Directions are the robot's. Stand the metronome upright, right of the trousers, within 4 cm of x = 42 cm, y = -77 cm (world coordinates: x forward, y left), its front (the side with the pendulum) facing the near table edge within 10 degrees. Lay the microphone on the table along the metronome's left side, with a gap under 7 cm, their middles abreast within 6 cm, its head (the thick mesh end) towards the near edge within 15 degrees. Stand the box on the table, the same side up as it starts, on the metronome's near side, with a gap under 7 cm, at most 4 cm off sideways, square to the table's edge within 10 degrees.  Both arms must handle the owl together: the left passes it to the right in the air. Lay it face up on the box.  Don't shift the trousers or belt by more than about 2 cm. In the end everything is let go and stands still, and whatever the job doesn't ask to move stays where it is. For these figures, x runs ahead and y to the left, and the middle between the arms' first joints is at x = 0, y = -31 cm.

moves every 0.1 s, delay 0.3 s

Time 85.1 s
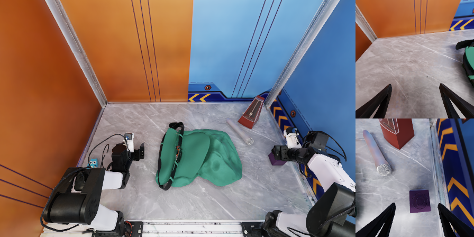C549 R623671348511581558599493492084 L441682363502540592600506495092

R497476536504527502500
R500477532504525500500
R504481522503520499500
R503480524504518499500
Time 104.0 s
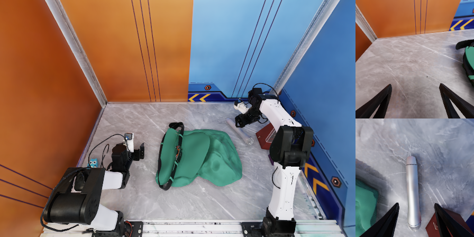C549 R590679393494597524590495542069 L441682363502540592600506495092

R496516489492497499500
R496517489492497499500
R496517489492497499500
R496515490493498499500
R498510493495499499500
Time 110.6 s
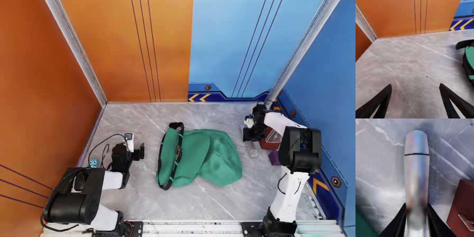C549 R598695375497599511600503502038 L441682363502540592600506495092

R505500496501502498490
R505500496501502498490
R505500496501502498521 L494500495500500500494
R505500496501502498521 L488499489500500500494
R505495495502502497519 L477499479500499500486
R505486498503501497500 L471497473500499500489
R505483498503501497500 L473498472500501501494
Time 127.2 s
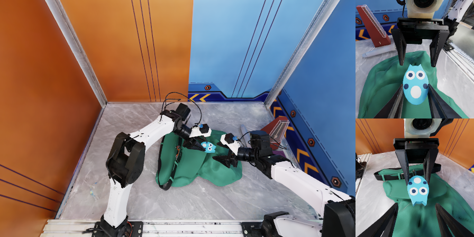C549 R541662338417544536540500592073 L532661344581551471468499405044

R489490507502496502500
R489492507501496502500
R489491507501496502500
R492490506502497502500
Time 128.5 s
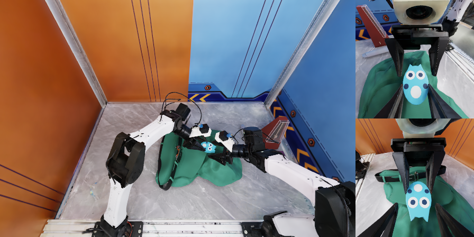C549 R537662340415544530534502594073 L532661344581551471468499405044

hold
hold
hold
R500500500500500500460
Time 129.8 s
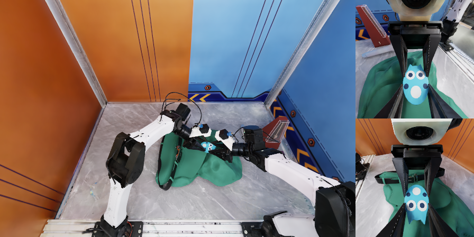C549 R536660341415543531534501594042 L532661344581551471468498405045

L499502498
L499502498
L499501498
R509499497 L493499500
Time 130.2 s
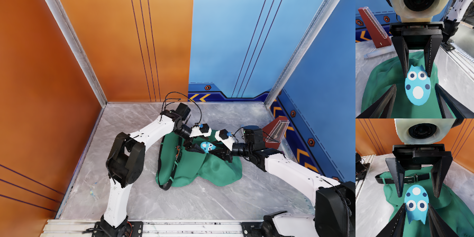C549 R536660341415543530534501594041 L532660345582550472468500405075

R517497494500502500490 L488496502
R531496492500506500490 L481492505
R542496490500510499490 L474488510
R545498489499511499490 L470487511
R545503490498512498490 L469487508
R545508491497512499490 L471487504
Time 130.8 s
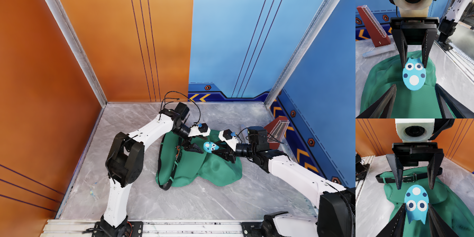C549 R541659340416542534538501593041 L530659345581551471467499405075

R545511491497513499490 L471487503498502499500
R531509492498509499490 L479490500498502498500
R530508493498509499490 L484492498497502498500
R534508494499510499490 L488494496497502499500
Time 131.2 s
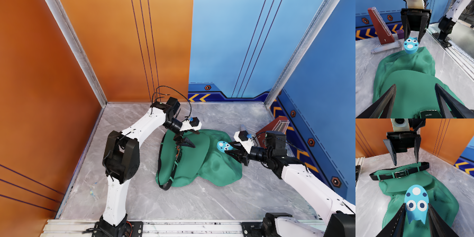C549 R556658339422542547552500585041 L521655350581552474469501405075

R543511495499513499490 L489493498498501498500
R532509495499509499490 L491493499
R529509495499508499490 L493495499
R532509495499509500490 L496495498
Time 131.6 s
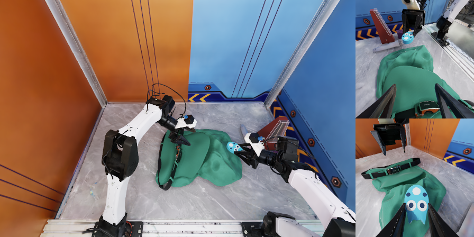C549 R568659339429543557563501578041 L516653351581552473468500405075

R541511496499513500490 L498495498
R530510495498509500490 L498495498
R529511496498508500490 L498495498
R532512497498509500490 L499495499
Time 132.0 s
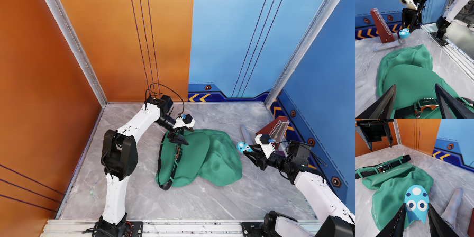C549 R579661339438543566573500569041 L514653351581552473468500405075

R541513498498513501490 L499496499
R530510498499509500490 L500497499
R529509498500509500490 L500498500
R533510499500510500490
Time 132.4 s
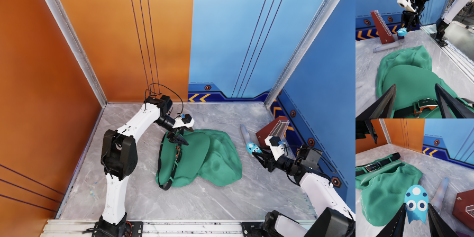C549 R590664340447544573581501559041 L514653351582551472468499405075

R542512500500513500490
R531510499500510499490
R531510500501510499490
R535512500501512498490
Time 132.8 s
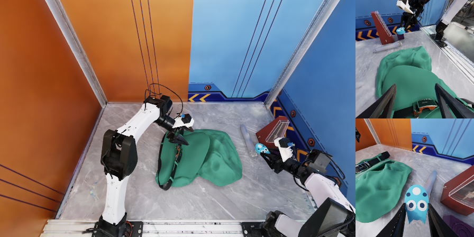C549 R601666340456544578588502548041 L514652351582550472468499405075

R543517500499515499490
R533514500499512500490
R530515500499511499490
R528517500499511499490
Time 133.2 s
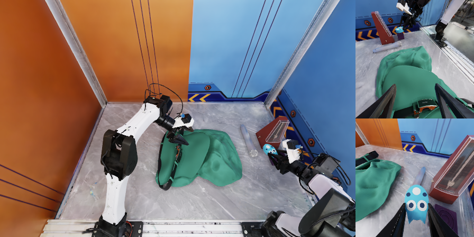C549 R611669340466543583593501538041 L514652351582550472468499405075

R529520499498511500490
R527519499498511500490
R523515499499509499490
R519512498499508498490
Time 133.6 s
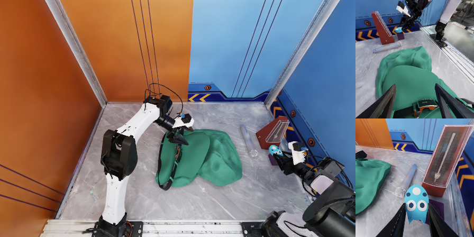C549 R619673341473543586596501529041 L514652351582550472468499405075

R516512498499506499490
R513512498498506499490
R512513497498505500490
R511513497498505500490
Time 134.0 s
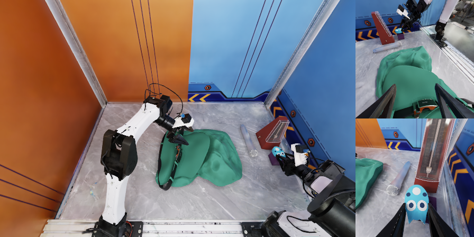C549 R624677342479543588597501523041 L514652351582550472468499405075

R511514496498505500490
R510513496498504500490
R508510496497504500490
R507508496498504500490
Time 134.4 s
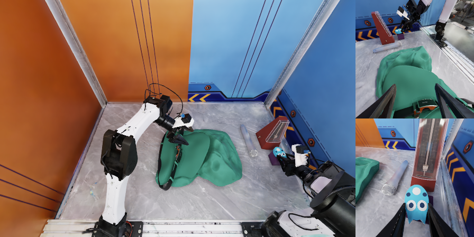C549 R626679342480542589598501521041 L514652351582550472468499405075

R506506497498503500490
R506506497498503500490
R505507496497503500490
R505507496497503500490
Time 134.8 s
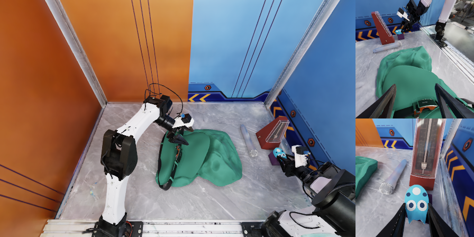C549 R627680342481542589598501520041 L514652351582550472468499405075

R505506496497503500490
R503505497
R501504498
R500504498
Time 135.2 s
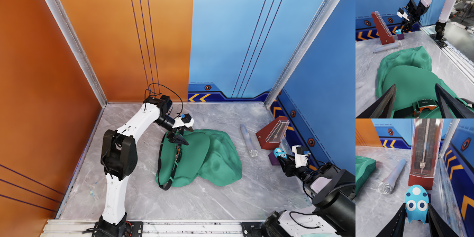C549 R628681342483543589598500519041 L514652351582550472468499405075

R500504498
R500504498
R500504498
R500503498
R500503498
R499503498
R499503499
R499503499
R499503499
R499503499
R500502499
R500502499
R500502499
R500502499
hold
R500502499500500501529
R500502499500500501529
R500501499500500501526
R500491505504498498500
R501486507506497496500
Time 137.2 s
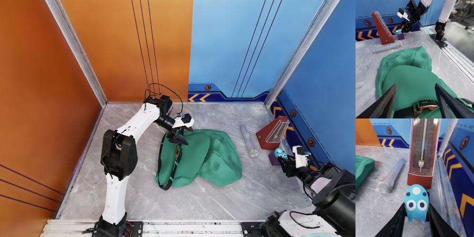C549 R629683341484545588599502517056 L514652351582550472468499405075

R501486507506497496500
R502486507506497497500
R502481503507498495500
R502477499508500494500
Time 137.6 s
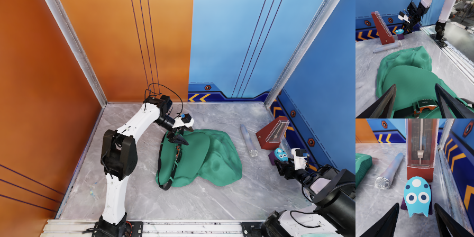C549 R629685340485548586599505515069 L514652351582550472468499405075

R503466492510503489500
R503461484510505487500
R502459479510507485500
R502459478510507484500
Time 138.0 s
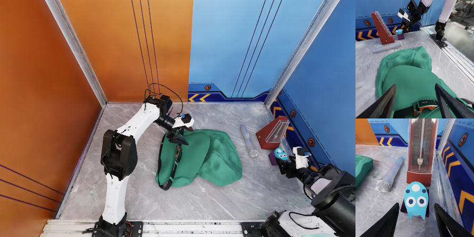C549 R629680340487544589599499515069 L514652351582550472468499405075

R500472482507506489500
R499483486505504493500
R498497492
R498505495
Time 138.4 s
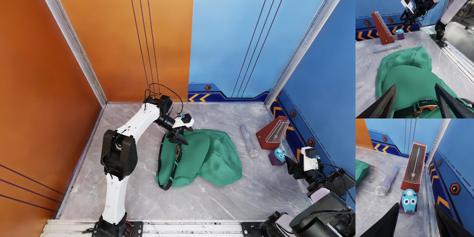C549 R631665334502532595597477506069 L514652351582550472468499405075

R498506497
R498506498
R498506498
R498506498
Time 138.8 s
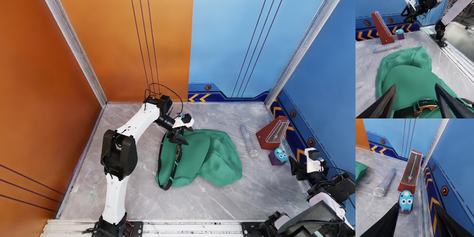C549 R632661332506528596596472503069 L514652351582550472468499405075

R498506498
R499504499
R499502499
hold
hold
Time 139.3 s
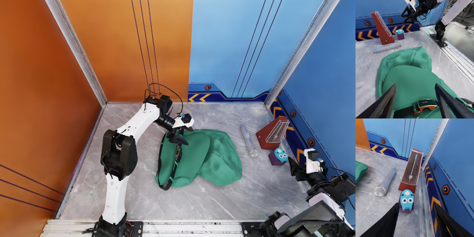C549 R631662332505529596596473503069 L514652351582550472468500405075

hold
hold
hold
hold
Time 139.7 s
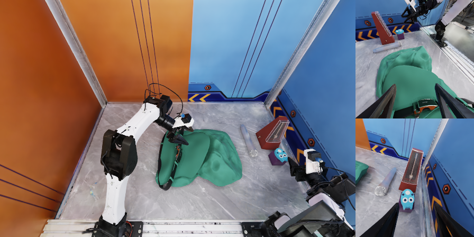C549 R631663332505529595596473503069 L514652351582550472468500405075

hold
hold
hold
hold
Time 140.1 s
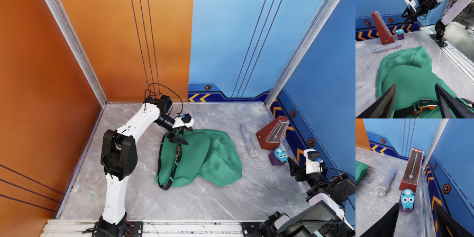C549 R631663332505529595596474503069 L514652351582550472468500405075

hold
hold
hold
hold
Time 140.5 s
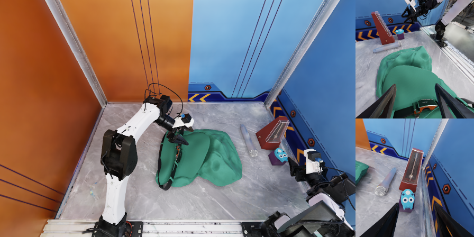C549 R631662332505529595596473503069 L514652351582550472468500405075

hold
hold
hold
hold
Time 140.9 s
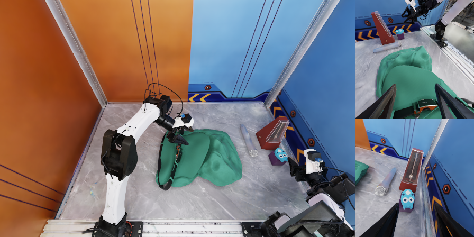C549 R631662332505529595596473503069 L514652351582550472468500405075

done
